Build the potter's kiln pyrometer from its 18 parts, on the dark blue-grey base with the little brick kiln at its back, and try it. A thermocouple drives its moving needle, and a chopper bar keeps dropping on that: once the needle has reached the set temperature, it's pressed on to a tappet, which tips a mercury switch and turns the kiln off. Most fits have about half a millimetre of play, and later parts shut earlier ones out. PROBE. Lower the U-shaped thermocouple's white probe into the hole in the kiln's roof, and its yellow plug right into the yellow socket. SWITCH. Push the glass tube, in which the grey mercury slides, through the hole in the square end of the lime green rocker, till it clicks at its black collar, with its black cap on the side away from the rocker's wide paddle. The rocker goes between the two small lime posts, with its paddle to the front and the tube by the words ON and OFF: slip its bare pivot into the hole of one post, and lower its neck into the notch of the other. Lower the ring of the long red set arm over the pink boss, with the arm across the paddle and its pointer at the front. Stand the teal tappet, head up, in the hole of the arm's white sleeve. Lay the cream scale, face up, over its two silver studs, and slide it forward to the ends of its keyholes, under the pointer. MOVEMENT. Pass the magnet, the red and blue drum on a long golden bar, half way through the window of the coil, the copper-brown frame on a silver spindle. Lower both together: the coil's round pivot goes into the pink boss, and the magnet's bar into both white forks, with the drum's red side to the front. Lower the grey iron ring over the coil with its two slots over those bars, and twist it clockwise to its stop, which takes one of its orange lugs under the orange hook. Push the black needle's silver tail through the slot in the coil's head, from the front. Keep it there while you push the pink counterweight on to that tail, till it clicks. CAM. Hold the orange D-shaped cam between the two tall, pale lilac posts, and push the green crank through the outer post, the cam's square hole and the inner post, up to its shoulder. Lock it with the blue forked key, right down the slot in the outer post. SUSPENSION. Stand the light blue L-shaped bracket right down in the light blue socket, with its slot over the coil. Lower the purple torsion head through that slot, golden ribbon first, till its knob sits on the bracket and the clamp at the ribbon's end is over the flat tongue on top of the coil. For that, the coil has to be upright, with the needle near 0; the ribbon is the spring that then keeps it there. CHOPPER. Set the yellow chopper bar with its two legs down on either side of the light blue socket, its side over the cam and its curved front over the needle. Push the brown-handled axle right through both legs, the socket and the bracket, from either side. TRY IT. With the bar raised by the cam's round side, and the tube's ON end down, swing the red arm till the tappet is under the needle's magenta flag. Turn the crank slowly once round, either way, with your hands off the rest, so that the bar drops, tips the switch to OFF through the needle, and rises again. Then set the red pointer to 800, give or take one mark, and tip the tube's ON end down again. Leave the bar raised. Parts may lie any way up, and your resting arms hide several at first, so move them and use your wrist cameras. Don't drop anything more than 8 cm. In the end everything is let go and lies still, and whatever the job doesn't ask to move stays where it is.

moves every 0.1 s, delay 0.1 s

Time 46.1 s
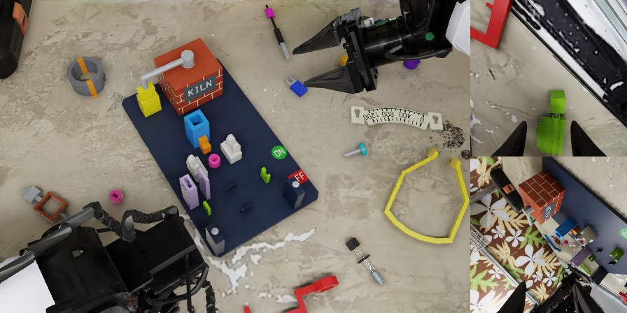C563 R528636356414552503542572444050 L475662273506599492429499429045

R500441494498506509500 L492503498500501504500
R498443495500505509500 L495501498
R498443495501504508500 L496501498
R499444495503504508500 L498500499
R499448496503504507500
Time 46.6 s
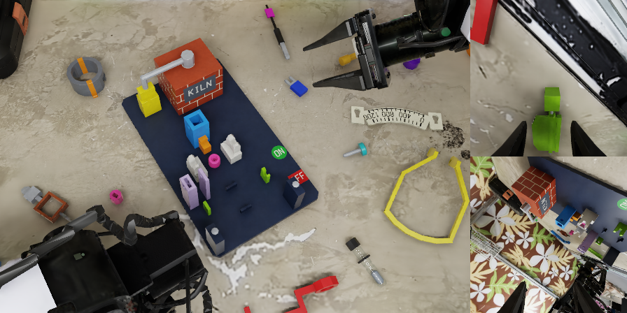C563 R530632353414550501534560428050 L473663272503600493429497430045

R500452495503504507500
R501455495502504506500
R499457496504503506500
R497458498507501506500
R495457499511500506500
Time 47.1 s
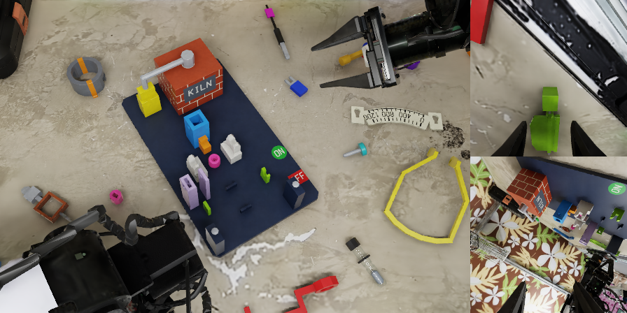C563 R532630351414550500529551419050 L473663272502600492429496430045

R495457500512499506500
R495457501513499506500
R495457501514499506500
R495459502513499505500
R496468502511499504500
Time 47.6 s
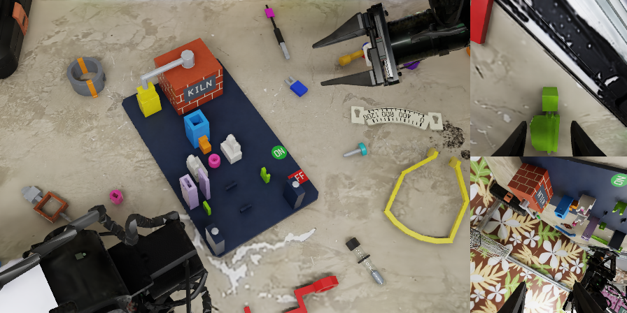C563 R532628350413549500528551418050 L473663272502600492429496430045

R497482503507499502500
R498498502
R499507502
R500508502
R500507502
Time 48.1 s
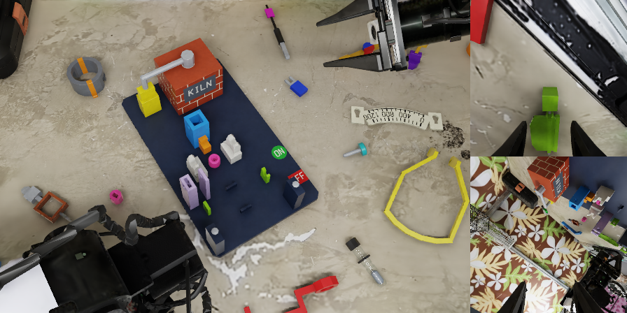C563 R531618351411545505526560425050 L473663272502600492429496430045

R500507501
R500507501
R501507502
R501507502
R501507501
R500504500
R500502500
hold
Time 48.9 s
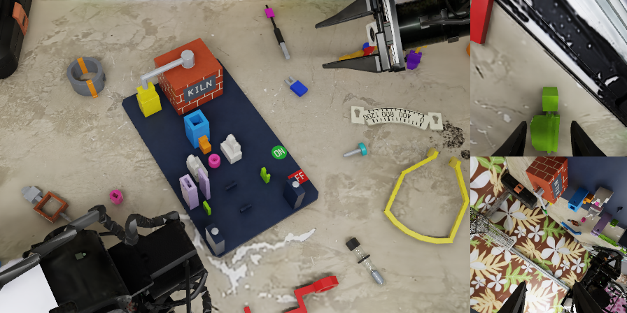C563 R531619351411545505526559424050 L473663272502600492429496430045

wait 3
L503509500501499499500
L505517501502497499500
L504518501502497499500
L501521499
L500520499
L499520499
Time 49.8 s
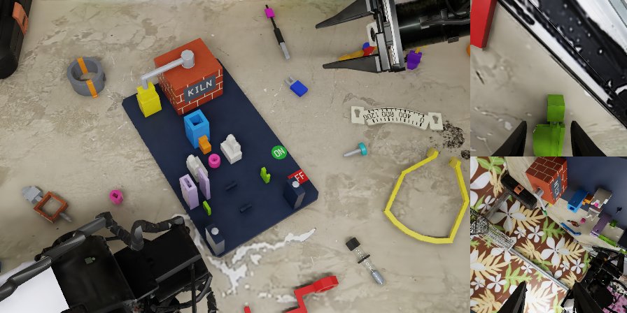C563 R531619351411546505526559424050 L474667272504600493429498429045

L498519499
L498513500
L497512499501499501500
L495512498
L492514496499500503500
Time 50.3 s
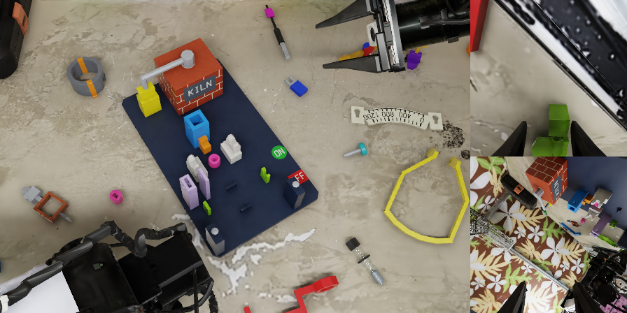C563 R531619351411546505527559424050 L475671272505600494430499429045

L491514495499500504500
L492513496499500503500
L493510497
L494508497500502502500
L495506498
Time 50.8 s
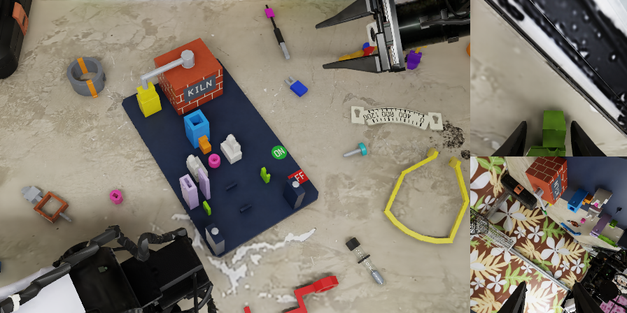C563 R531619351411546505527559424050 L474673272503600492430497429045

L495506498
L495506498
L495505498
L495505498
L496503498
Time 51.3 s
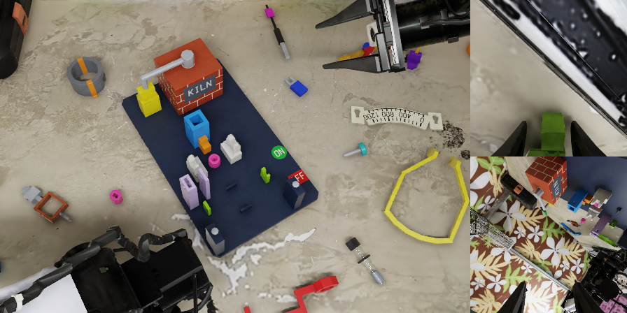C563 R531620351411546505527559424050 L474674271502600492429496430045

L498502500
hold
hold
hold
hold
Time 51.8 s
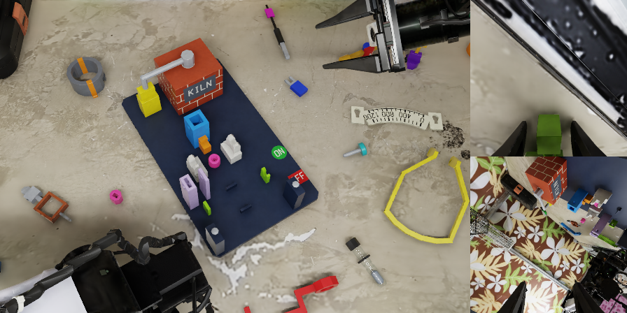C563 R531620351411546505527559424050 L473675271502600492428496430045

hold
hold
L499500500500500500460
L499500499500500500460
L500500500500500500475
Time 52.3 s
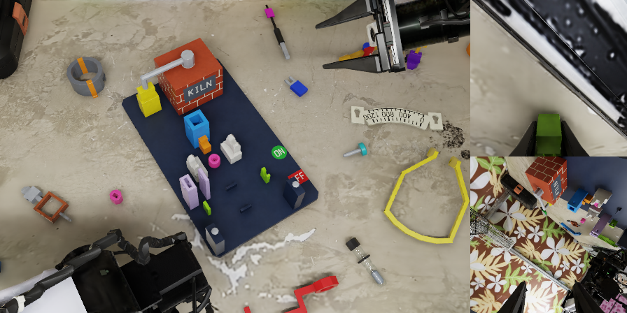C563 R531620351411546505527559424050 L473675271501600493428496430022

L500499500500499500481
L500499500500499500481
L500499500500499500481
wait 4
R486503498496494503527 L497485498499500501490
R472507496492488506527 L494470497498500502490
R471505497493488507515 L495469497
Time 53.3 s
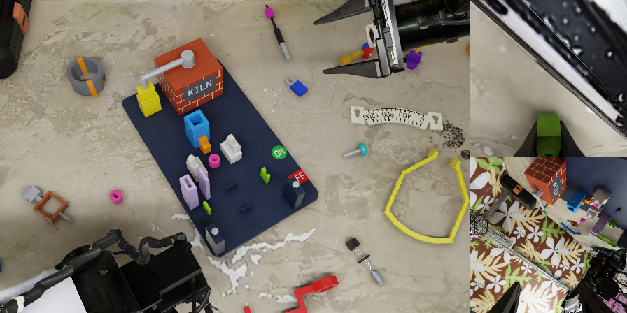C563 R530621352411546502528558423069 L472674271500600492429494430019

R468501495494488508500 L502461501500501498490
R471494495495490509500 L503460501500501497490
R470489500497490510500 L505454502501501496490
R469493501497492510500 L507450502502501493490
R470497499496493508500 L506450501502501492490
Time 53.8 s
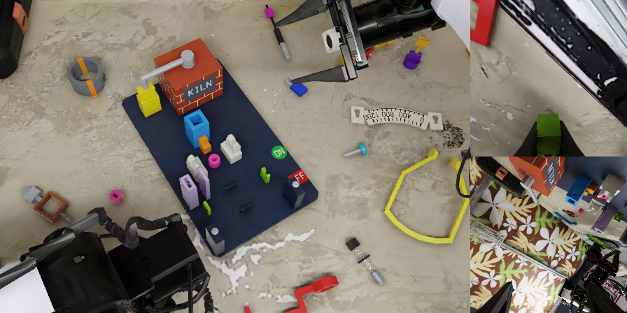C563 R520625353409540488534554423077 L473661272502600494429497430020

R472498499496495507500 L505451500501501491490
R479492501498497506500 L503464499500502494490
R483491500500498505500 L503464498501502493490
R485491499501499504500 L502461499502501492490
R484492499502500504500 L504453500504501489490
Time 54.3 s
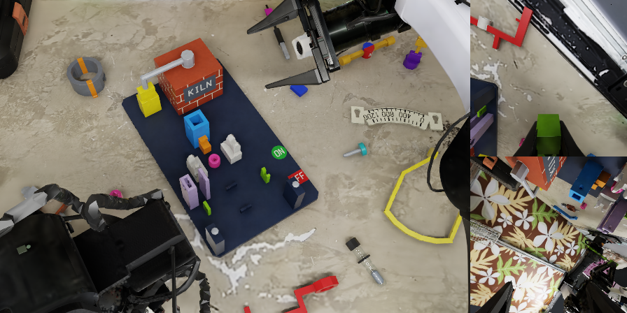C563 R511628353409535480537553423077 L475644273511599498429507430020

R487492498502500504500 L508448502505499486490
R491487497502500504500 L509449503505498485490
R495476499505500504500 L510450504504497484490
R497473499506500504500 L508464503502497488490
R497473497505499504500 L514466509502494485490
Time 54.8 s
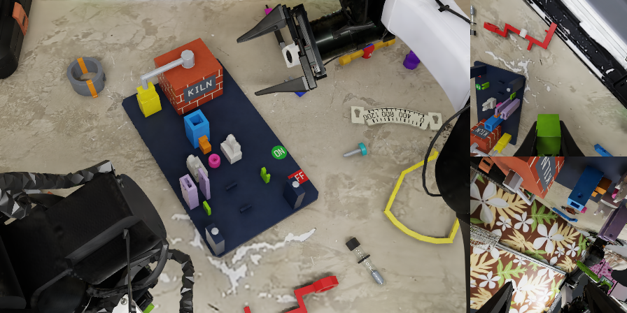C563 R508633353409535479537551422077 L478627274526596506432523431020

R497474497505499504500 L520467514502492482490
R497475496504499503500 L521469515502492482490
R498479497504500503500 L529468521503492479490
R498486498 L535468526503491477490
R499496499 L534470526503492478490
